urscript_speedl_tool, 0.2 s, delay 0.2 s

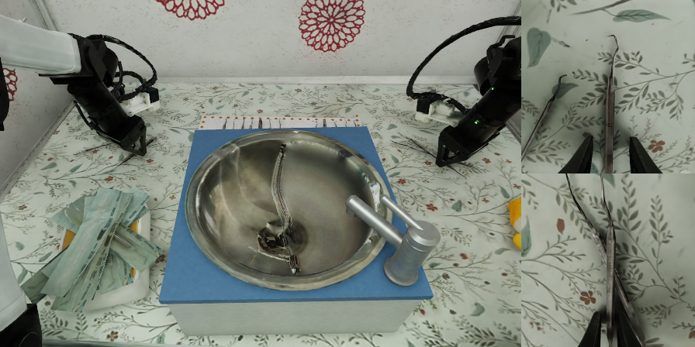R 382 470 492, -13 98 17, 82 1 57, 15. L -289 469 539, 13 97 20, 85 -1 -53, 32. Camera 486, -1 72 70, 100 2 0

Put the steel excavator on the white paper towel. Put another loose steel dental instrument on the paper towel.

speedl(in_tool([0.003, -0.002, -0.001, 0.00, 0.01, 0.00]), a=5) # right
rq_move(212) # right
speedl(in_tool([0.002, 0.001, 0.000, 0.00, 0.02, 0.01]), a=5) # left
rq_move(166) # left
